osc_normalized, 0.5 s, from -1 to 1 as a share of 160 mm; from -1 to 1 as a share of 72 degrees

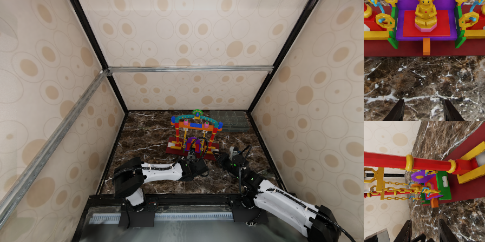R 233 -143 151, 78 50 -38, -21 -35 -91, 29. L 199 10 96, 61 -12 -78, -20 -98 -1, 44. Camera -126 71 897, 65 -2 -76, -2 -100 0

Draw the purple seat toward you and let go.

[0.000, 0.000, 0.000, 0.000, 0.000, 0.000, 0.34, -0.001, -0.008, 0.011, -0.003, -0.003, 0.000, 0.02]
